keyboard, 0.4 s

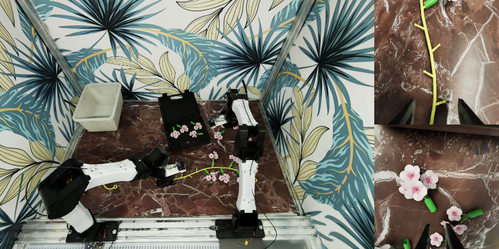R 225 830 608, -6 99 11, -29 -12 95, 20. L -58 841 312, 54 83 10, 19 0 -98, 55. Camera 880, 1 80 60, 100 -1 0

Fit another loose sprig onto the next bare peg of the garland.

R> a6 f18 s11 z6 L> d12 f6 w6 q5
